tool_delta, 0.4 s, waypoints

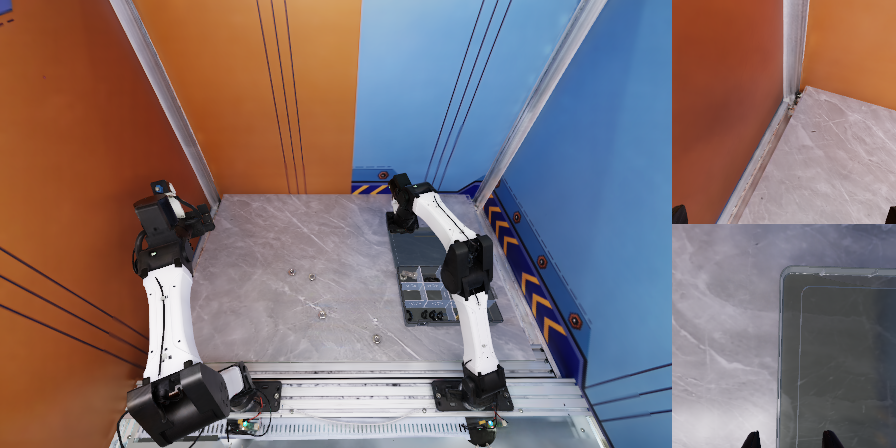R 216 768 615, -1 97 25, 100 1 4, 33. L -401 536 481, -35 43 84, 92 1 38, 95. Camera 875, 0 76 65, 100 0 0

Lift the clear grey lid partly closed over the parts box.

R502488546498491500501 L500500500500500500500
